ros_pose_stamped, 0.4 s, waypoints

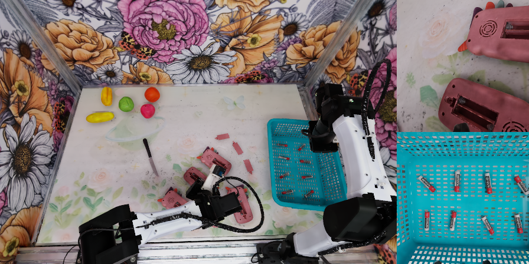R 314 -401 208, 3 -28 -96, -99 11 -6, 30. L 245 -12 75, 77 11 -63, -28 -82 -49, 0. Camera 31 6 843, 48 -2 -88, -3 -100 1
right_pose: {position: {x: 0.3138, y: -0.4009, z: 0.2076}, orientation: {x: 0.657, y: -0.740, z: 0.115, w: 0.083}}
right_gripper: {position: 0.0303}
left_pose: {position: {x: 0.2453, y: -0.0115, z: 0.0749}, orientation: {x: -0.869, y: 0.241, z: -0.395, w: 0.175}}
left_gripper: {position: 0.0000}

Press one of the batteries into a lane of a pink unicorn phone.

right_pose: {position: {x: 0.3085, y: -0.4012, z: 0.2079}, orientation: {x: 0.656, y: -0.741, z: 0.104, w: 0.094}}
right_gripper: {position: 0.0302}
left_pose: {position: {x: 0.2385, y: -0.0218, z: 0.0784}, orientation: {x: -0.853, y: 0.260, z: -0.398, w: 0.214}}
